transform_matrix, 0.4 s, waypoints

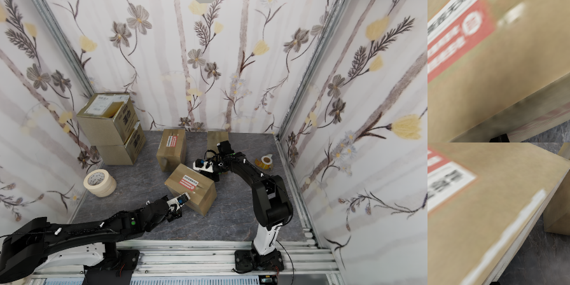R 332 -44 141, -1 79 -61, 99 10 11, 0. L 214 40 126, 71 -50 -50, -70 -57 -44, 0. Camera -111 -86 883, 67 -2 -75, 0 -100 3
right matrix: -0.149 0.989 -0.006 0.332 0.600 0.095 0.794 -0.044 0.786 0.115 -0.608 0.141; gripper: 0.000
left matrix: 0.062 -0.699 0.712 0.214 -0.658 -0.565 -0.498 0.040 0.750 -0.438 -0.495 0.126; gripper: 0.000

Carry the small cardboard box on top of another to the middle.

right matrix: -0.087 0.990 -0.110 0.310 0.572 0.140 0.808 -0.046 0.816 0.008 -0.578 0.108; gripper: 0.001
left matrix: 0.013 -0.656 0.755 0.219 -0.573 -0.623 -0.532 0.034 0.819 -0.426 -0.384 0.118
